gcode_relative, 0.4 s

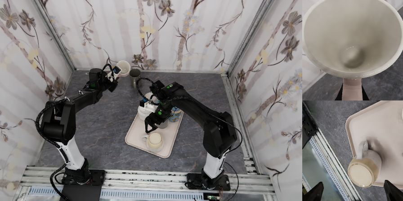R 217 -28 171, -29 39 -87, 73 -50 -47, 91. L 523 199 176, 83 -36 -43, -53 -75 -40, 14. Camera -142 -36 921, 56 2 -83, 4 -100 0

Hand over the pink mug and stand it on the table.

T1 G91 G1 X-18.5 Y4.3 Z-20.0 A-12.1 B-10.5 C8.0 S93.5
T2 G91 G1 X29.0 Y68.0 Z-47.3 A-8.3 B14.6 C19.3 S0.0
